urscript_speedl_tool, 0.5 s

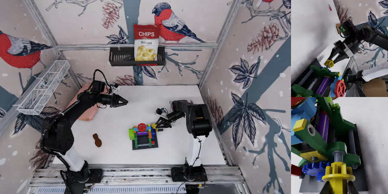R 73 800 413, -83 49 -25, -9 33 94, 19. L -134 637 488, 93 37 7, 37 -87 -32, 31. Camera 881, -1 77 64, 100 1 0

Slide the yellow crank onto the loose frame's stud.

speedl(in_tool([0.009, 0.000, 0.016, -0.01, -0.01, 0.01]), a=5) # right
rq_move(255) # right
speedl(in_tool([0.000, 0.000, 0.000, 0.00, 0.00, 0.00]), a=5) # left
rq_move(175) # left
